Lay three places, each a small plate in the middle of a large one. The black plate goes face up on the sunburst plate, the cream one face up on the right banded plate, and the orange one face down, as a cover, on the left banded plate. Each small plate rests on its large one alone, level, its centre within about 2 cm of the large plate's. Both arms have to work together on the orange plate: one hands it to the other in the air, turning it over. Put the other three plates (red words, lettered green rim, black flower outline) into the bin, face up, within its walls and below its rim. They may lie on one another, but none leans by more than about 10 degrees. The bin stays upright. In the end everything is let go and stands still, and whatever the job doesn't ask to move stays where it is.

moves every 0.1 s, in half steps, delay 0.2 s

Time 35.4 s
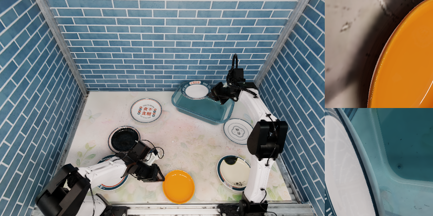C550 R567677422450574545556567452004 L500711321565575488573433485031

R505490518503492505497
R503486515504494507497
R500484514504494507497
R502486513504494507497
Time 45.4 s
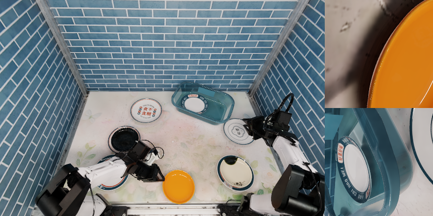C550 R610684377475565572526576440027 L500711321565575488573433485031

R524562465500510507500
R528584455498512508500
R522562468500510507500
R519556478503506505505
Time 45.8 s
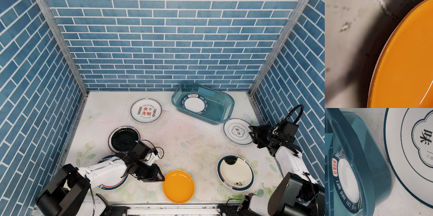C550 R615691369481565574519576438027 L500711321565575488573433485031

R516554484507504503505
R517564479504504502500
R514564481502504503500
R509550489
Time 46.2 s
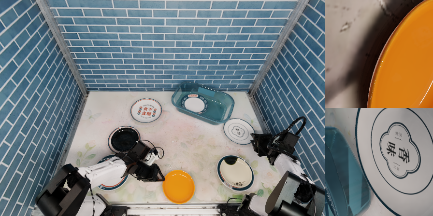C550 R619699364484564575515577438031 L500711321565575488573433485031

R503546498
R498544504
R494546506
R492544503498498504500
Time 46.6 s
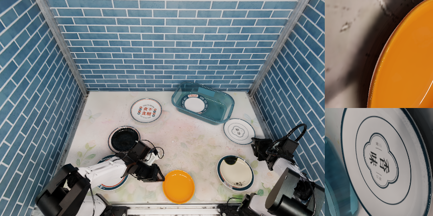C550 R621703364486562577515578439031 L500711321565575488573433485031

R491542501496498505500
R493540500496498505500
R491544501494498506500
R489544498494498506500
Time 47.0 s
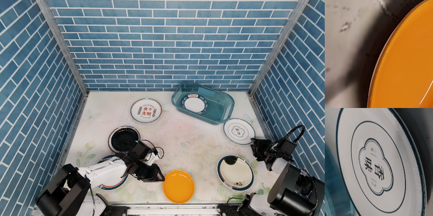C550 R621706365487562578515579440031 L500711321565575488573433485031

R488538496494498506500
R489532495494500506500
R489530495494500506500
R488530493493500507500
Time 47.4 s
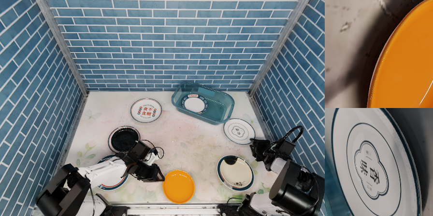C550 R621707365486561578516579441031 L500711321565575488573433485031

R490532492493500507500
R492528491493500507500
R495516496496500505500
R497506499
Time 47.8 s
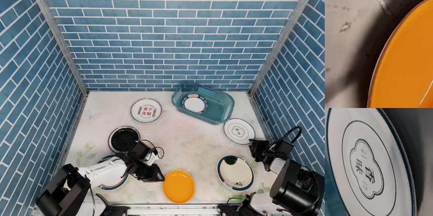C550 R620711364485563576514578439031 L500711321565575488573433485031

hold
hold
hold
hold
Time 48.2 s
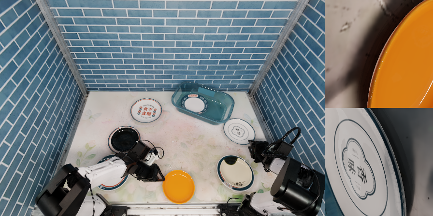C550 R620711365485563576514578439031 L500711321565575488573433485031

R495516503
R494530506
R494528506
R499518513
R504504524
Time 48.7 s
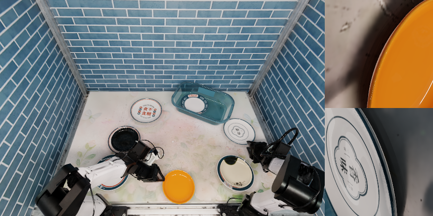C550 R618716364482564575513577437031 L500711321565575488573433485031

R506500523
R510500522502504496494
R513496523502504496494
R513496527502504496500
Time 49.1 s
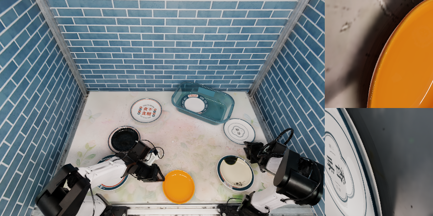C550 R617718366481564575513577438029 L500711321565575488573433485031

R513494530504504495500
R514494532504504495500
R514496524502504496500
R515496519
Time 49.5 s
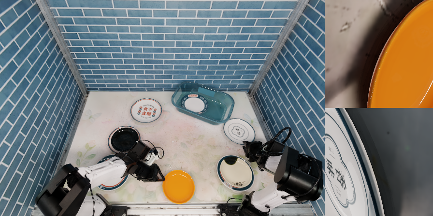C550 R616719369481563575513578438026 L500711321565575488573433485031

R515496512
R514496510
R514496510
R514496510
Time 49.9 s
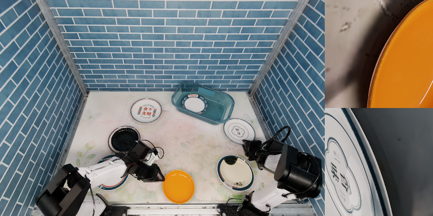C550 R617719370481563576513578439026 L500711321565575488573433485031

R510496508
R505496504
hold
hold
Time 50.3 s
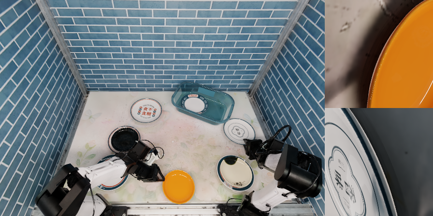C550 R618718371484563576513578439026 L500711321565575488573433485031

hold
hold
hold
R501496502502500499475
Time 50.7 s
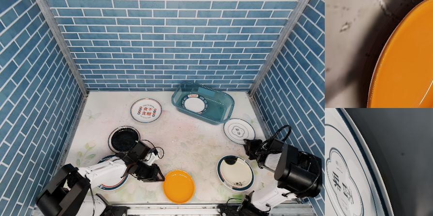C550 R618719371484564575513577438026 L500711321565575488573433485031

R501496502502500499475
R501496502502500499492
hold
hold
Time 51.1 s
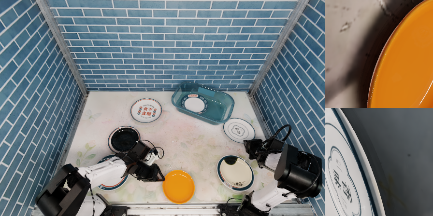C550 R618718372484563576513578438005 L500711321565575488573433485031

hold
R521474462
R541448427
R535416433
R508398458502494499496
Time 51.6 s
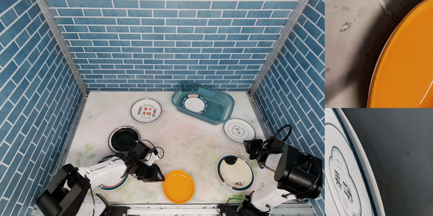C550 R622715368486564576512577437005 L500711321565575488573433485031

R476382489501484504497
R474366501502484506497
R471358510502486506497
R461362517502484506497
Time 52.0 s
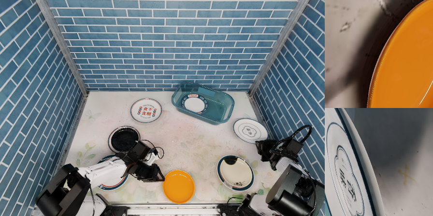C550 R626697363489564576512576437005 L500711321565575488573433485031

R444406535500482507497
R436446548497482507497
R435476558496482508497
R462488544497490507497
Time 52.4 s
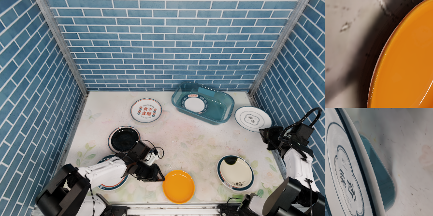C550 R619679368483563575518577439005 L500711321565575488573433485031

R471486553501492502497
R467480563506492498497
R455476580508488497497
R468474567511490498497
